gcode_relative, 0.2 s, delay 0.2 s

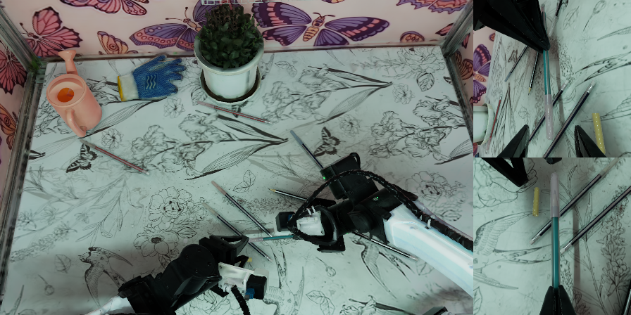R 217 -89 74, -2 57 -82, 100 4 0, 6. L 190 28 84, 48 -69 -54, -72 4 -69, 43. Camera 21 38 893, 42 -1 -91, -5 -100 -1

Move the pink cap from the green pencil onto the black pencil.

T1 G91 G1 X0.3 Y0.2 Z0.0 A0.0 B0.0 C0.0 S0.0
T2 G91 G1 X2.4 Y-3.4 Z-7.2 A0.1 B0.0 C-0.3 S43.5
